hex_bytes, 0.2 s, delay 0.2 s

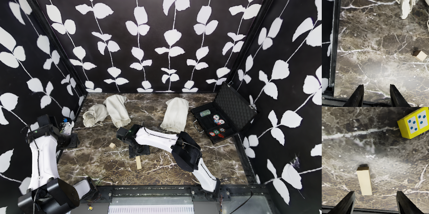R -108 807 308, 2 100 1, 99 -2 17, 60. L -449 704 327, -5 95 32, 99 0 15, 40. Camera 877, 1 77 63, 100 -1 0

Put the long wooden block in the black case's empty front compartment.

7E27C881B8057EC7DB5698008008008008008008DD
